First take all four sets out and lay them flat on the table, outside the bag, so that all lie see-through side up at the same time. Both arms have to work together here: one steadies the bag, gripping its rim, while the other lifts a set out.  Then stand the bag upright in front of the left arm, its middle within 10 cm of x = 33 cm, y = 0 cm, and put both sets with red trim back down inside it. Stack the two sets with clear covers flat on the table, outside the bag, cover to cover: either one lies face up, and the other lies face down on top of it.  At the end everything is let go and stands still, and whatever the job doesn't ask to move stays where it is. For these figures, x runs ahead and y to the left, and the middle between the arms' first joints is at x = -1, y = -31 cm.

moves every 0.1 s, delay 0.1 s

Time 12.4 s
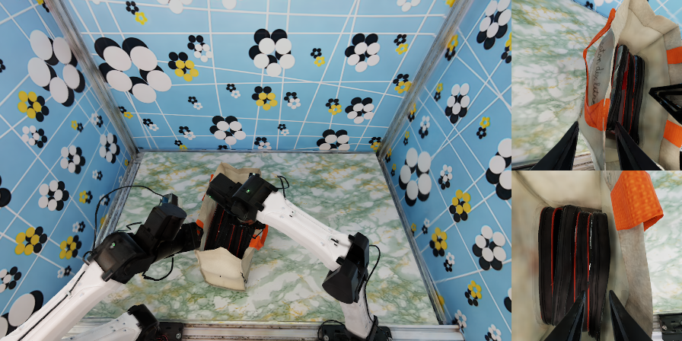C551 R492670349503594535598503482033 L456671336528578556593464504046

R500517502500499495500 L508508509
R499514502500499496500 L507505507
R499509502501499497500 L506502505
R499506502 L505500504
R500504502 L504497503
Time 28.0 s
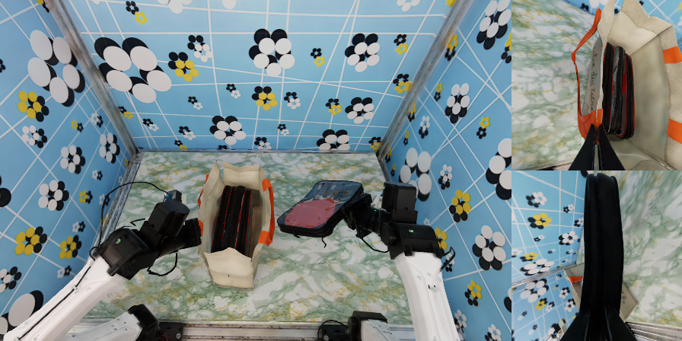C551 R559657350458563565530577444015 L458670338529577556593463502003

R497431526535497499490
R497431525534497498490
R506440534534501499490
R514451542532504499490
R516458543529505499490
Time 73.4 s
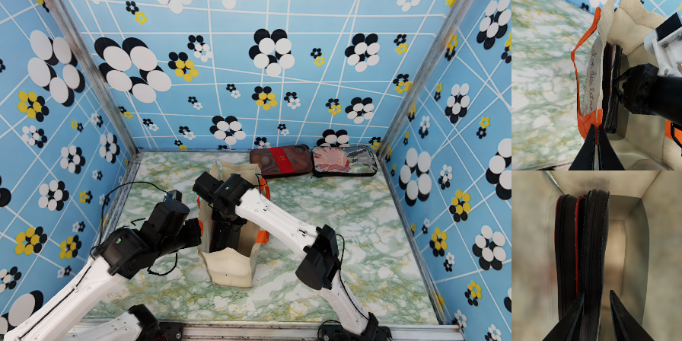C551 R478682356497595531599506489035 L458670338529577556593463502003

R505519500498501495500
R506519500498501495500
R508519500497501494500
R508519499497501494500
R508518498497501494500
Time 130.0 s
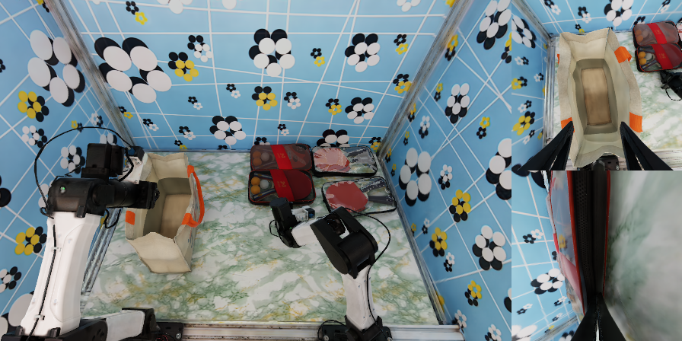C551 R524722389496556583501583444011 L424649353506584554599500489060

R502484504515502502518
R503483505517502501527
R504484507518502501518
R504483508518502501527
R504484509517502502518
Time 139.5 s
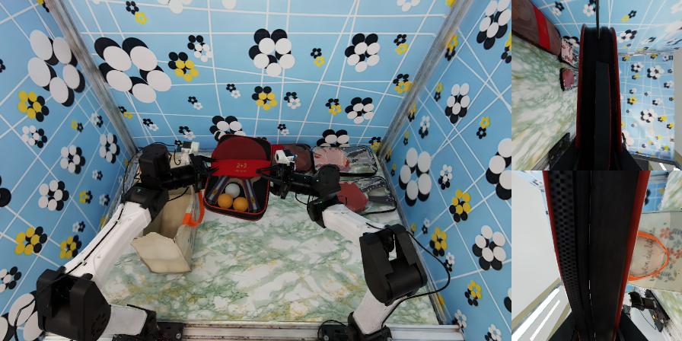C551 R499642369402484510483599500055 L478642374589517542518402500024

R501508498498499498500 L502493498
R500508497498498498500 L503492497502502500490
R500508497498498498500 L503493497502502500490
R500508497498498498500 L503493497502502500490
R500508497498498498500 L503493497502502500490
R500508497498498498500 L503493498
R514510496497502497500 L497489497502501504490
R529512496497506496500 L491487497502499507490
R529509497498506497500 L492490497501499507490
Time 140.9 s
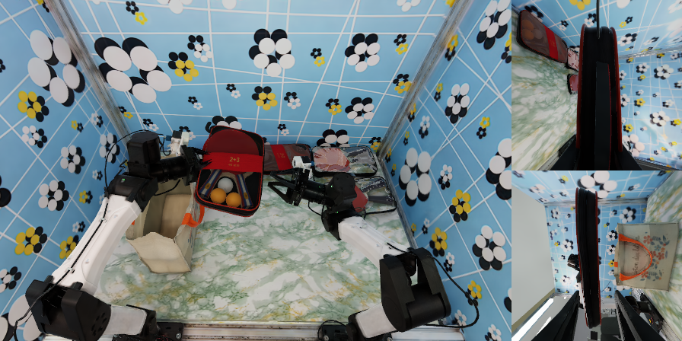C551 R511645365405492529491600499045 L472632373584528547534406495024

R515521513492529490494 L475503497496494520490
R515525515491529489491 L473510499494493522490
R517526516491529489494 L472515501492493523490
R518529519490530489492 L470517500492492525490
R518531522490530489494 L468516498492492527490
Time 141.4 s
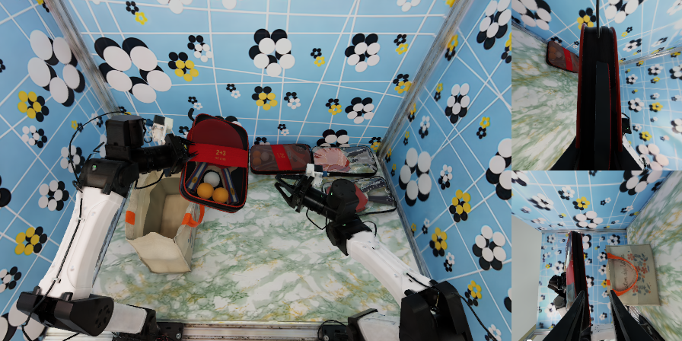C551 R515650366418505557501600493033 L463623372572543555555417493024

R518537528489530490490 L467517495493493528490
R518541532489529490493 L466518495493494529490
R517544536489527491490 L468523494493494528490
R515547538488525492493 L470526495492495527490
R513538534490522494500 L475527496492496523490
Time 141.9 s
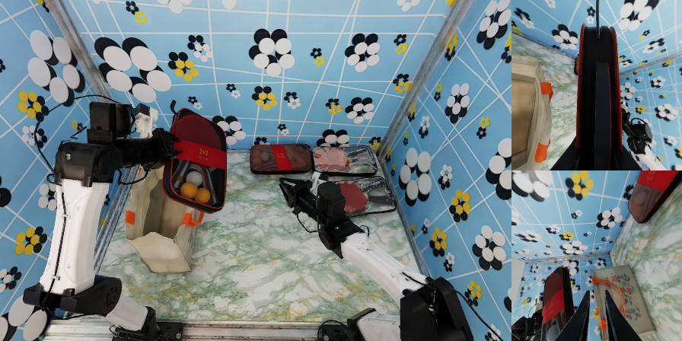C551 R520665375441524577510597478017 L452620369551560561578437496024

R511529534492521496493 L477526497493497522490
R509522535494520497493 L478524497494497522490
R508521534494519498500 L479522498495497521490
R508526533493519498500 L479520499496497521490
R508529533493519498500 L479520499497497521490
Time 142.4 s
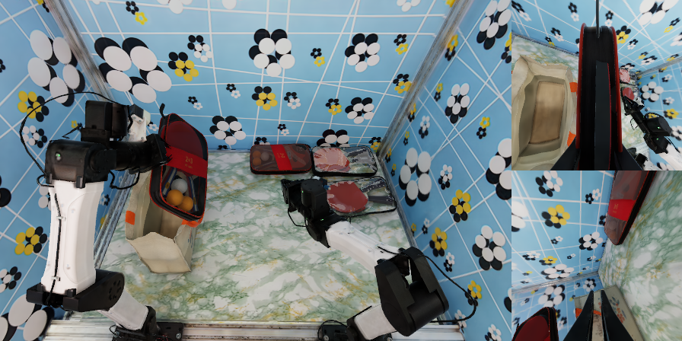C551 R523678386461536584511593465011 L444623367534570563590457499024

R507530533493519497500 L479518499497497521490
R507532533493518498495 L479516498497497521490
R507532533493517498495 L478514496498497521490
R507533533494517498500 L477512495499497521490
R506525525495514499500 L481510496499498517490
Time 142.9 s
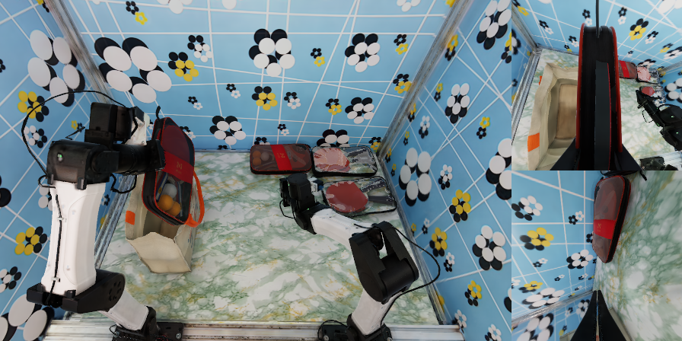C551 R524690398478546586507589454002 L438625366518574564597476500024

R506526525496512499496 L481510495499497517490
R506528527496511500500 L480511495498497518490
R505534533496512500500 L478513496498497520490
R506530525496510500500 L481512497498497517490
R508531524496510500500 L485511499497497513490
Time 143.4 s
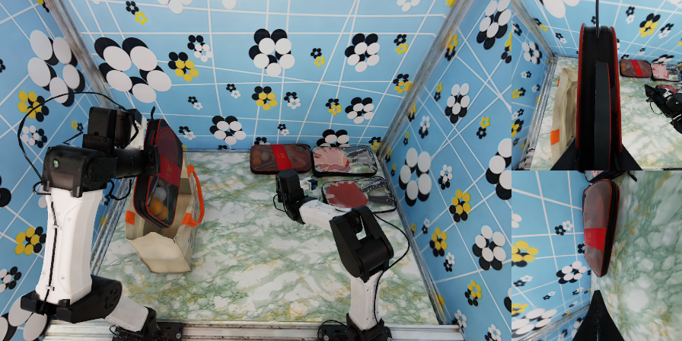C551 R523702407487551585504586449000 L432626363505575566600492501024

R509530527497510500500 L490509502498497509490
R509532532497510500500 L492509503498498507490
R509530524497509500500 L493509503497498506490
R509528518497507499500 L493509503497498506490
R509524516498506500500 L494507503498498504490
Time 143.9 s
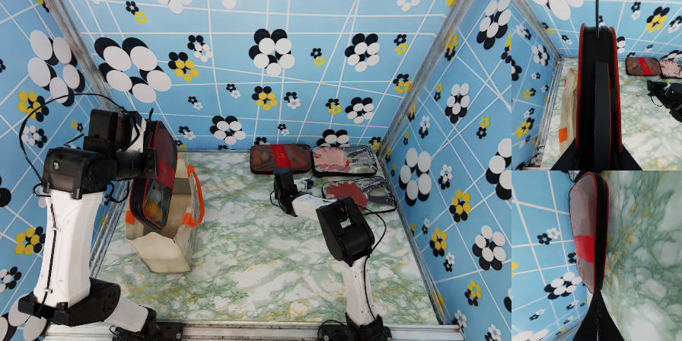C551 R524711415492554584501584446000 L431626363501575566600497501024

R508522517499506500500 L496507502498498503490
R508520514499505500500 L498506502
R507518512499505500500 L500502502
R506515511500504500500
R506513512500504500500
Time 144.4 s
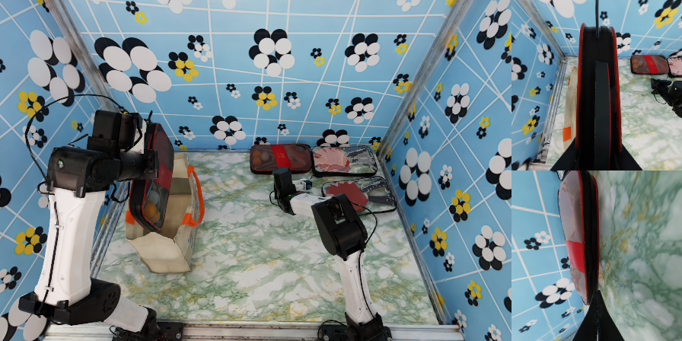C551 R524716418493555583501583445000 L429628363498576565600501503024

R507514511500504500500
R506514511501504500500
R506514511501504500500
R505513510501503500500
R506509509501503500500
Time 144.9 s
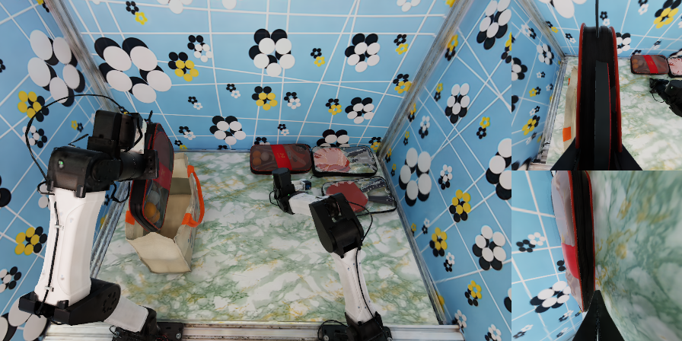C551 R524720420494556583501583444000 L429628363498576565600501503024

R506506508501503501500
R505504508502503501500
R504504507501503501500
R504505507501503500500
R504505507501503500500
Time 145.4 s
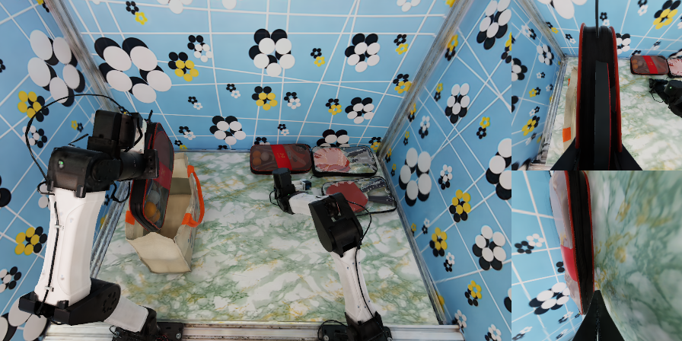C551 R525720421494555583500583445000 L429628363498576565600501503024

R504506505
R505505502
R503501501
R502498501
R500498501
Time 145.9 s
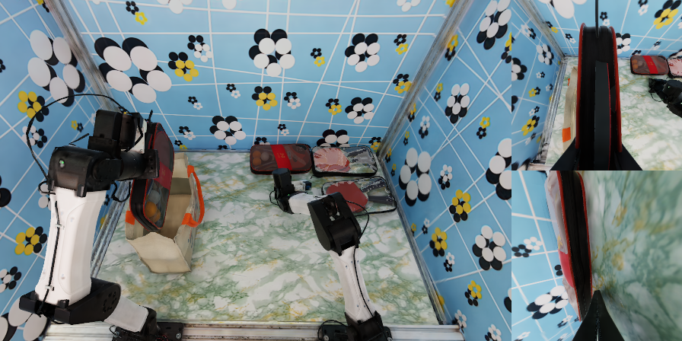C551 R526722422496555583499583445000 L430628363498576565600501503024

hold
hold
hold
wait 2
R499501506 L500514505494500500490
R499503512 L499528511489500500490
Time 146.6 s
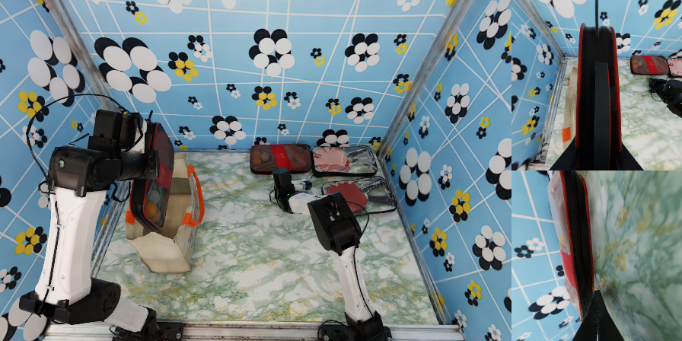C551 R526721423497554584498584446000 L430628364498576565600501503025

R499503511 L499527510489500499490
R502507511 L499535508489501499490
R504510511496499499500 L498539504490501499490
R503510508496499499500 L498530500493501499490
R503510509496498499500 L498526498497501499490
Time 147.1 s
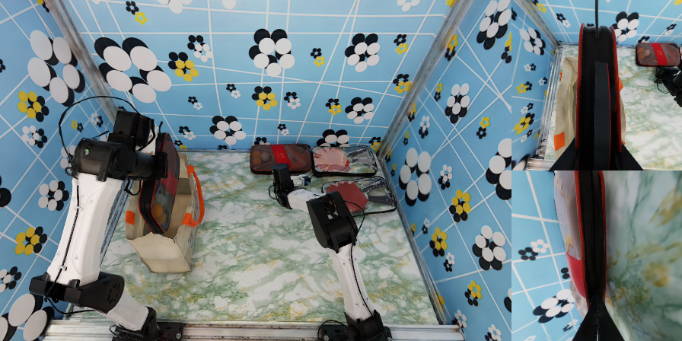C551 R526720430497552586496586448000 L430644368498586551600501503025

R502511509496498499500 L498521497501501499490
R502511509496498499500 L497529496
R502511508498497499500 L497533496
R502511507 L497535498
R502511506 L498535499503500499490
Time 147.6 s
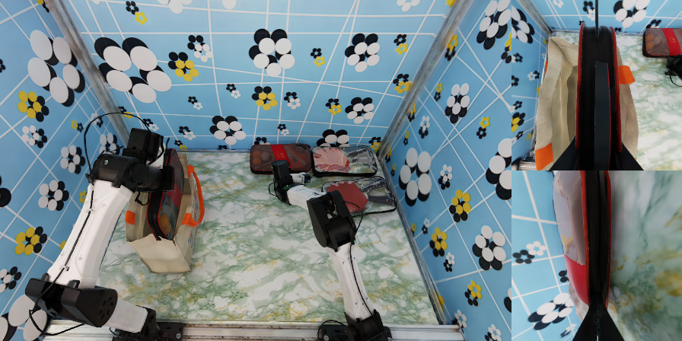C551 R526720430499555583498583445000 L430659368498587549600501503025

R502510506 L498523500504500499490
R502510506 L497523500504500499490
R502510506 L497525501504501499490
R502510506 L497526499504501500490
R502510506 L497530498
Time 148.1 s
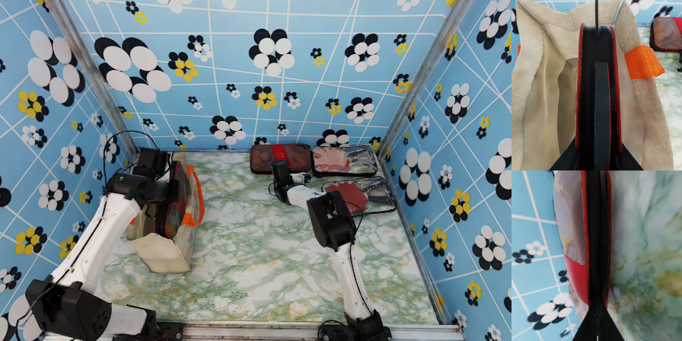C551 R526720430499555583498583445000 L430674368498587550600500503025

R502510506 L498531499503501500490
R502510506 L498531500504501500490
R502510506 L498529500503501500490
R502510506 L498527501504501500490
R502510507 L498524501504501500490
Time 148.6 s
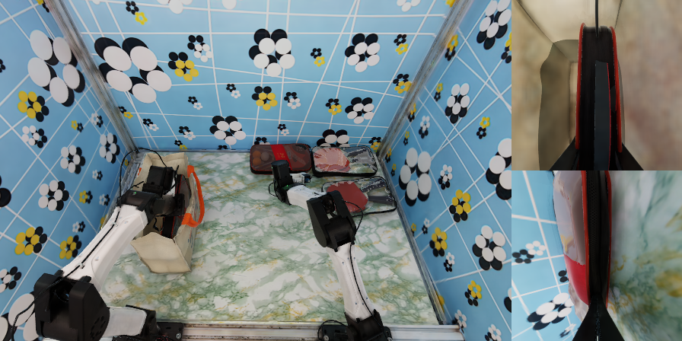C551 R526720430499555583498583445000 L430690368498587549600500503025

R502510506 L498525501504501500490
R502510506 L498514500503501500490
R502510506 L497504501
R502510506 L497495501502501500518
R502510506 L497493499501501500518
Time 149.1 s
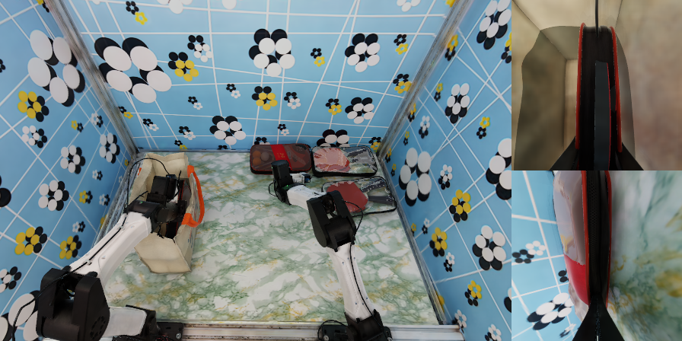C551 R526720430499555583498583445000 L430697369499586552600500503026

R502510507 L497494498501501500516
R502510506 L497498492
R502510506 L496489489495501501500
R502510506 L496476488493501502500
R502510506 L495465487493501502500
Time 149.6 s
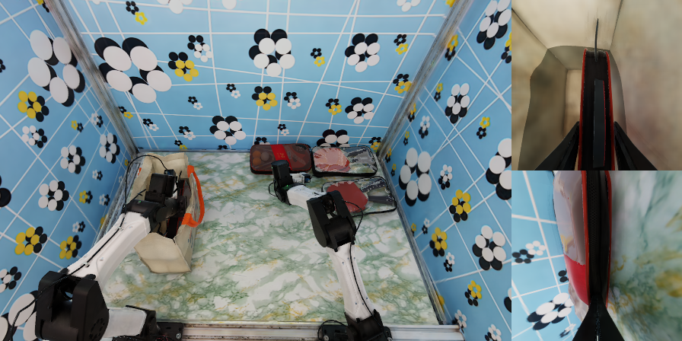C551 R526720430499555583498583445000 L431688373500581559600498503042

R502510506 L494478482491501502500
R502510506 L493486476487501503500
R502510506 L493487473485501503500
R502510506 L493478476486501503500
R502510507 L494476478486501503500
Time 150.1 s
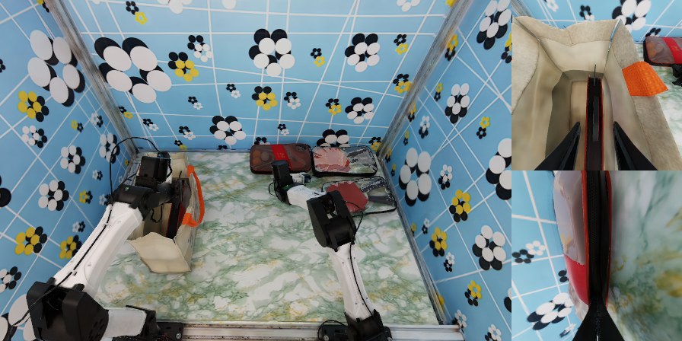C551 R526720430499555583498583445000 L431668375501577564600497503042

R502510506 L493482477484501503500
R502510506 L493493476482501504500
R502510507 L493496476482501504500
R502510507 L494499476482501503500
R502510506 L494500477483501503500
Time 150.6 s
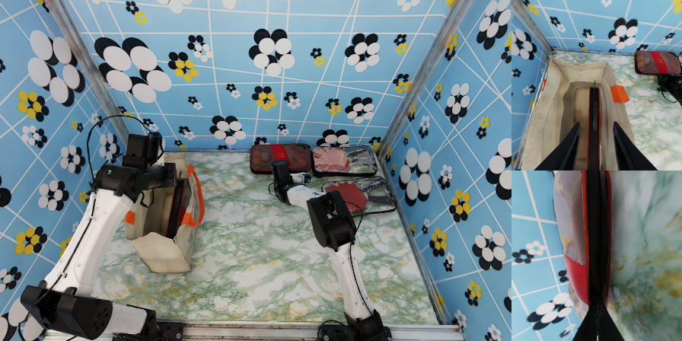C551 R526720430499555583498583445000 L431652376501577564600497503042

R502510506 L494506477483501503500
R502510506 L494510477483501503500
R502510506 L494513479484501503500
R502510507 L494513480485501503500
R502510506 L495513481485501503500
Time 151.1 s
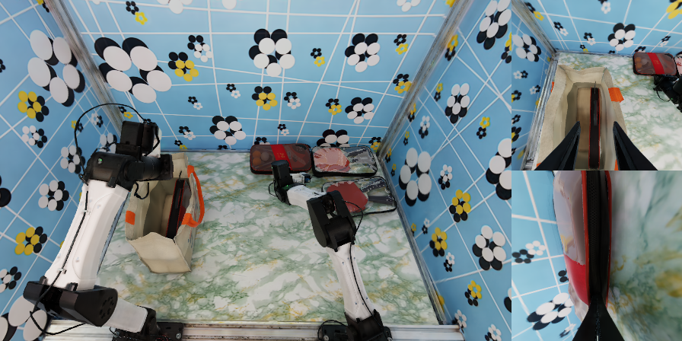C551 R526720430499555583499583445000 L431645375500578563600497503042

R502510507 L495513482486501503500
R502510506 L495514482486501503500
R502510506 L495515482486501503500
R502510506 L495515483486501503500
R502510506 L495517483486501503500
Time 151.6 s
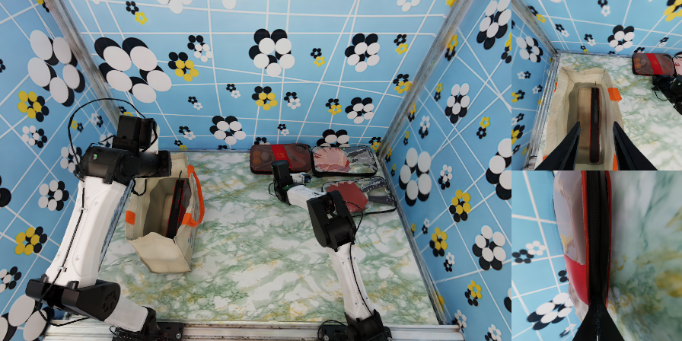C551 R526720430499555583499583445000 L431642375500578562600497503042

R502510506 L495520483486501503500
R502510507 L495522483486501503500
R502510506 L495522484487501502500
R502510506 L495521485487501502500
R502510506 L496519486488501502500
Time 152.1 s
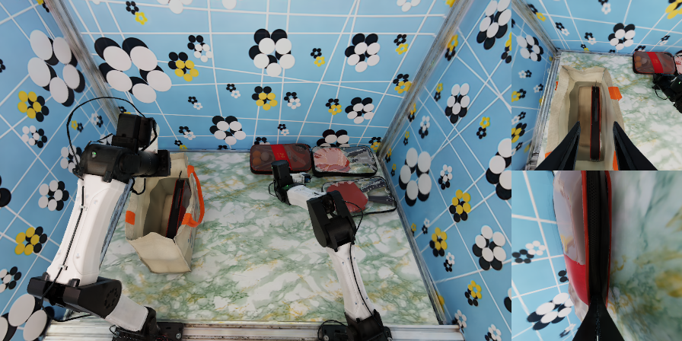C551 R526720430499555583499583445000 L430643374499580560600498503042

R502510506 L497516487490501502500
R502510506 L499511489493501501500
R502510506 L499505492496500500500
R502510507 L500503495
R502510506 L500501497
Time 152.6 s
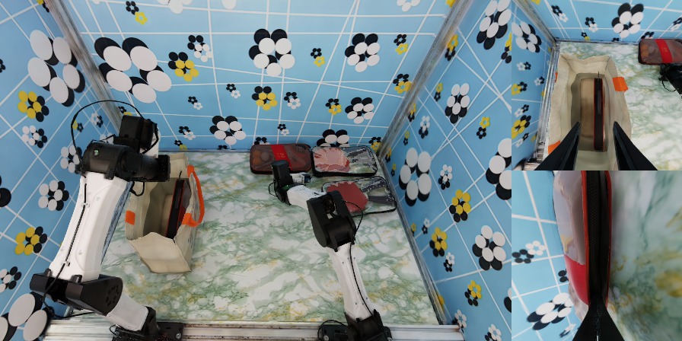C551 R526720430499555583499583445000 L429647370498585552600501502042

R502510506
R502510506
R502510506
R501501506503498501514
R500492505507498501514
R500489505511498501528
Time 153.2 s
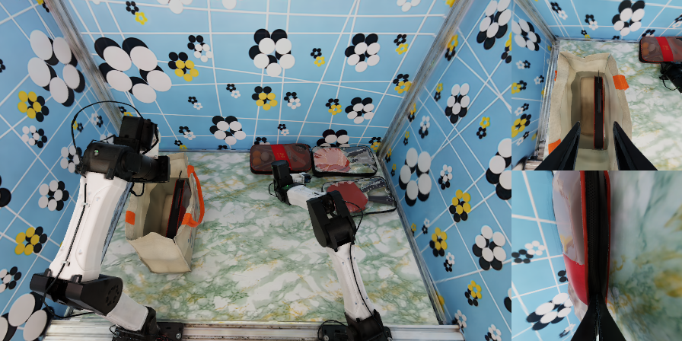C551 R526722430499557583499582443012 L429647370498586552600501502042

R500482507516498502517
R500479507518497502528 L500498500
R500480508519497502519 L500498500
R500479509518497502529 L500498500
R500481511517496502519 L500498501
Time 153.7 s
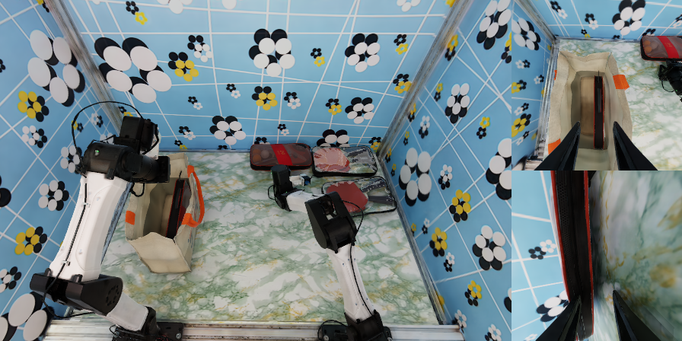C551 R526718429501544590499590456050 L429647370498586552600501503042

R500480513517496502517 L500498501
R500482514517495501508
R500477516520495501500
R500473517521495501495
R500471515522494501493
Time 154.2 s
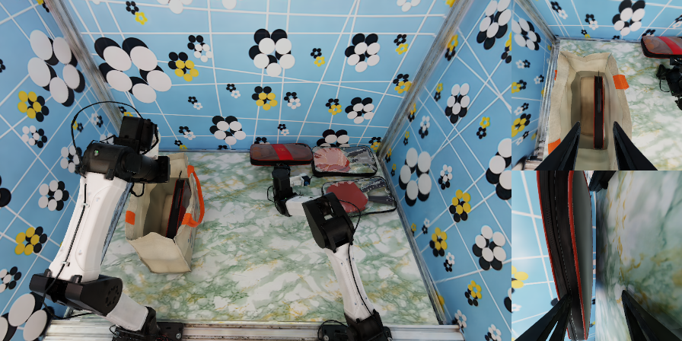C551 R525714430502527596498596473065 L429647370498585552600500503042

R500473513521494500495
R500477507517494499506
R501478501513495498507
R499480498509496498507 L507498501500501492500
R497475497509497500500 L513497503500502484500
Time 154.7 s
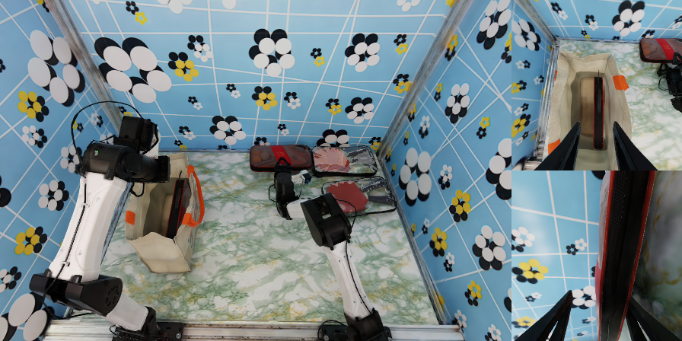C551 R526711433499513599499599487068 L430647370499585552600499503042

R497479504504497500495 L519496504499503478506
R497485511499497500494 L524495505500504474506
R497489518494497500488 L528494506500504472506
R497492523491497501492 L529495506500505471500
R498497522490497502483 L530496506499505470505
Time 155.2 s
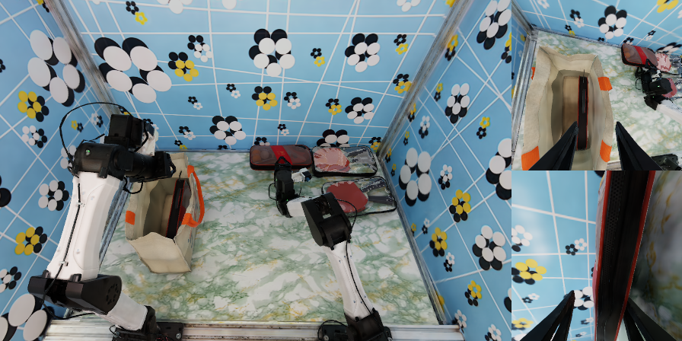C551 R526710436499518598500598482057 L436645372524582552596471502049

R498504519488497502487 L530497505498505470500
R498504512491497502460 L530494505499505470505
R498499507495497502460 L530492504500506470500
R497481494499497502469 L528491503501505472505
R498466485501497501472 L526489503501505473500
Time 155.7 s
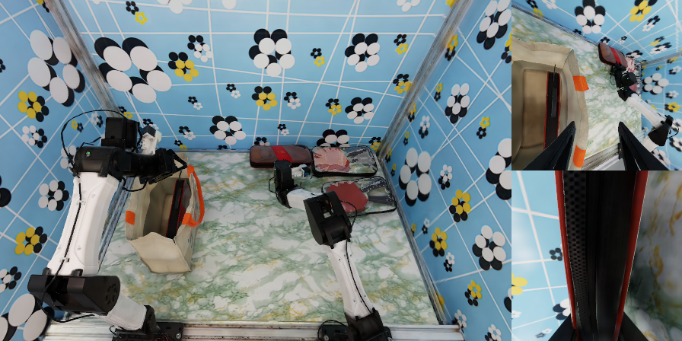C551 R526713440498529596499596471027 L445646373552571548580440501056

R498459479501497501474 L523488504501505477500
R496450472503494501474 L521488504502504478500
R494444470506491501474 L520490504501504479500
R492439469509488501490 L519491503501504479500
R490431469512486502490 L518489504502504480506
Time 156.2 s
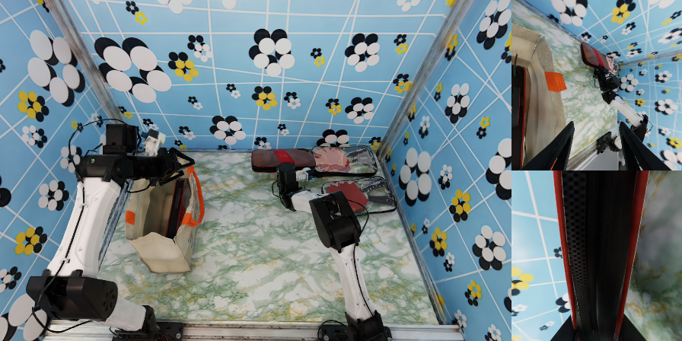C551 R529710429495536593500593464026 L452644374569556546563422501058

R488424470516484503490 L518489504502504480506
R487426482517487505490 L514489502502504486500
R486428495518490506490 L509489502503503491500
R485420493521489507490 L510489501503503490500
R487423494521491506490 L508493500502503492500
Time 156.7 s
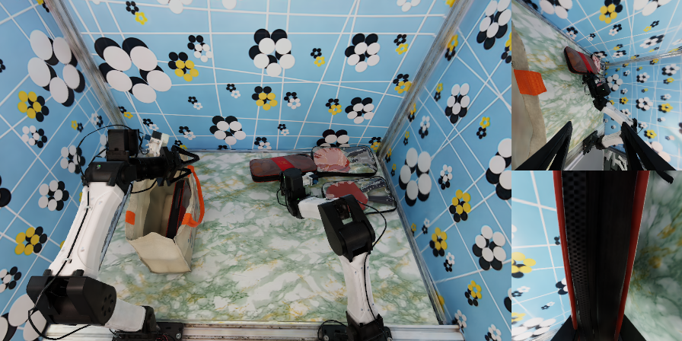C551 R528707420485539591505592461025 L456642375577544546550413500063

R488423496521492506490 L507496499501503494500
R488424504521494507490 L505495500501503496500
R489429506521495507490 L504496499501503497500
R490429503520495507490 L504498499501502497500
R489420491521491507490 L507498500501503494500
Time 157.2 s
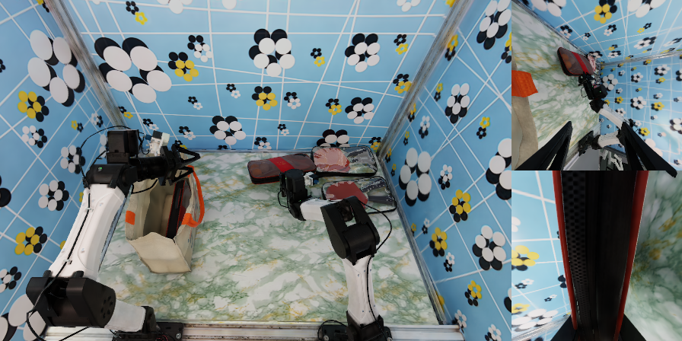C551 R527705417481538590506592462025 L457640375580540545545411499063

R491423492521492507490 L506499500500502494500
R490421484521489507490 L508497500500502492500
R489421479521487508490 L510494501501502490500
R490430480519487507490 L509494500501502491500
R489427477519485507490 L509492501502502490500
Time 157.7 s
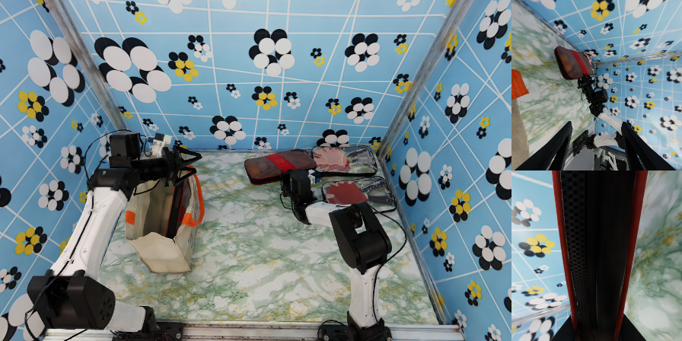C551 R525694409470532590507595468025 L459642376583533544537407500063

R488424476520483508490 L510491501502502489500
R491431480519487508490 L508492500502502492500
R489429478520486508490 L509491501502502492500
R487428475520483509490 L510490501502502491505
R486427467520479509490 L512493500502503489505
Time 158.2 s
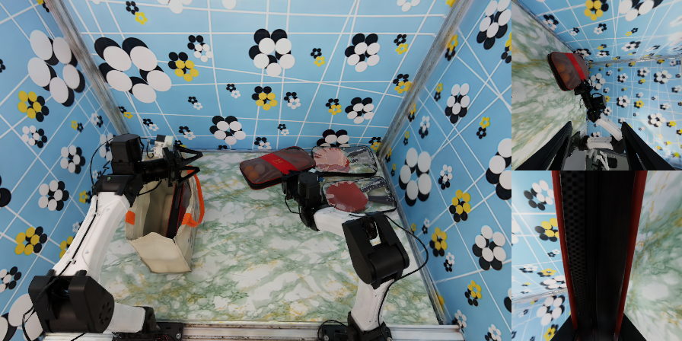C551 R523685402457527586506596473026 L461640377587524544527404500065

R487433475519483508490 L510494500501502491500
R487435478519484508490 L509492500502502492500
R485436474519482508490 L507490500503502495500
R484436465519478509490 L505492499503502497500
R485436467519480509490 L504494499
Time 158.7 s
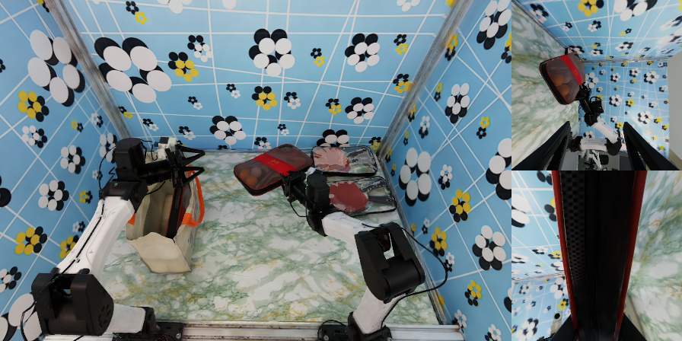C551 R520677393441520578504597478026 L463639377589516543518402500067

R483432464520478510490 L504496499
R482431461520476511490 L503498499
R485437464518479510490 L503499499
R483436461518477510490 L502500499
R482436458518475511490
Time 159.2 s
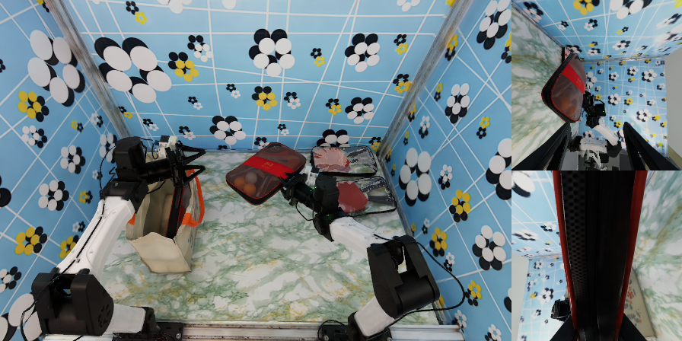C551 R515667384424511564501599485026 L464638377590515542517401498067

R485443463517478510490
R483444463517476510490
R482447465516476510490
R485451470515479509490
R484451474516479509490
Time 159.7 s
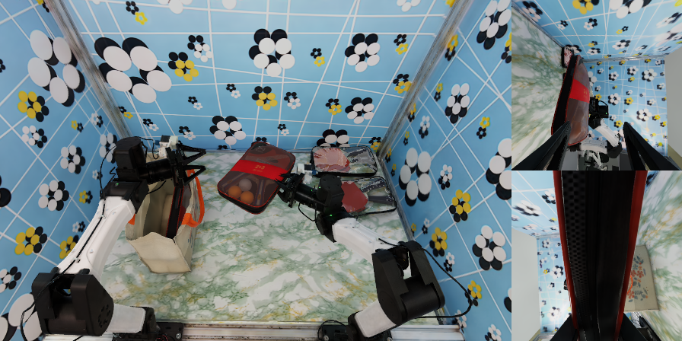C551 R509659375410502544495599487026 L464638377590515542517401498067

R482452478516479509490
R481454482515480509490
R486461484514484507490
R488466485512486506490
R489468485512487506490
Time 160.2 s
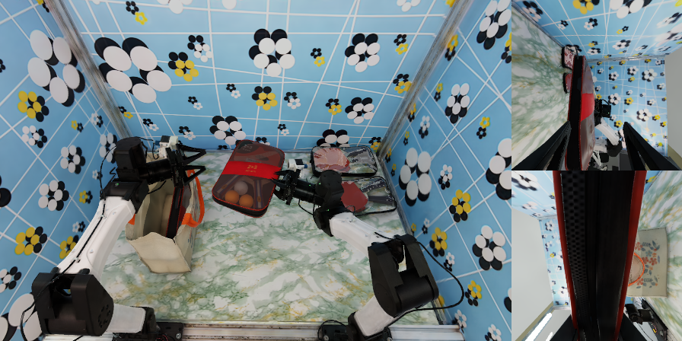C551 R505653372404494528491599490026 L464638377590515542517401498067

R488469487511487506490
R488470487511488506490
R487471486511488506490
R488472486511488506490
R490473487511490505490
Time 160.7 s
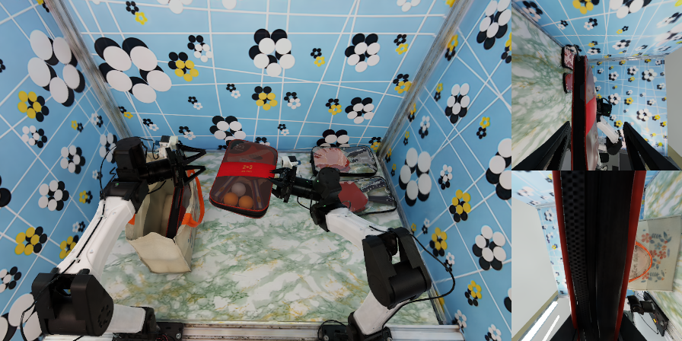C551 R501651371402490516488599490026 L464638377590515542517401498067

R493475489510493504490
R496477490510496504490
R496478492509497504490
R497480493509498503490
R497481493508498503490
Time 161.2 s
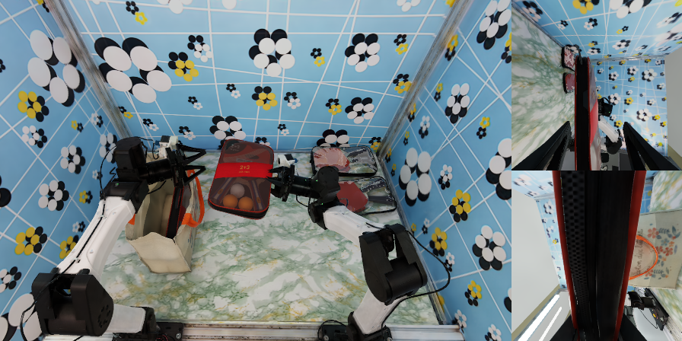C551 R500649370401488512487599492026 L464638377590515542517401498067

R497483494508498503490
R499487495506499502490
R500492498503500501490
R501497500
hold
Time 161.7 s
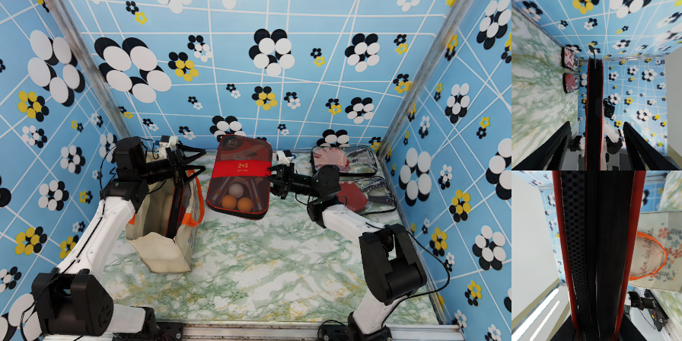C551 R499645368401485509485599498026 L464638377590515542517401498067

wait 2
L513502495500497500500
L527505491501496500500
L525503492501496500500
L523499499502495499500
L521499506502494499500
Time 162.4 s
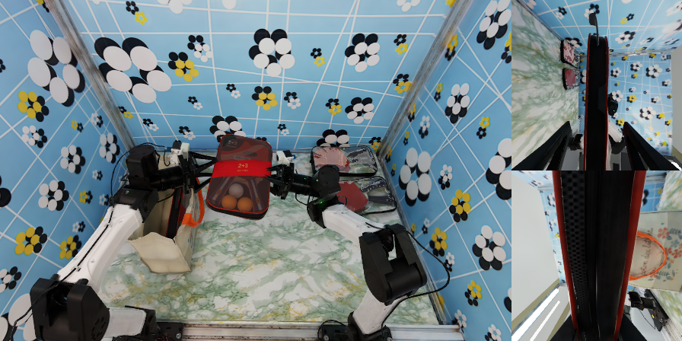C551 R499645369401486509486599497026 L473640371590516541518402498067

R501498500 L515501507500495499500
R501498500 L509499506500496499500
L499497509500496499460
L496498509500496499460
L497498507500497498460
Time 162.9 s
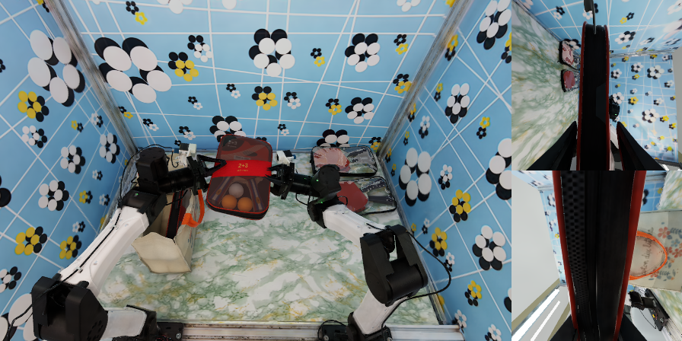C551 R499644368401486509485599498026 L478641371589516543519402498030

L498497507500498498471
L498497506500498499473
L498497506501498499474
L498498505501499499475
L498498504501499499476
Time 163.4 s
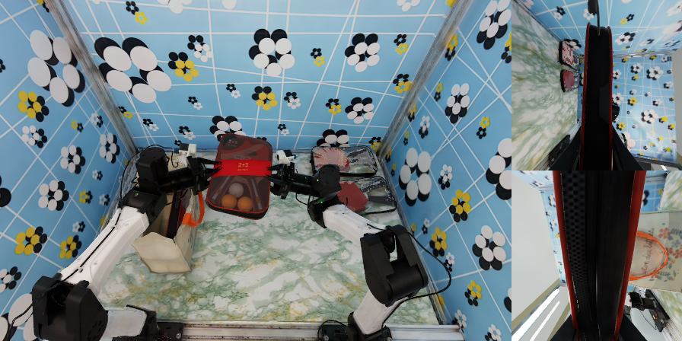C551 R499644368402485509485599498026 L478641372589515543518402499026

L498498503
R499502499 L498499503
R499502499 L498499502
R499502499500499500530 L498499502
R500502499500499500530 L498499502
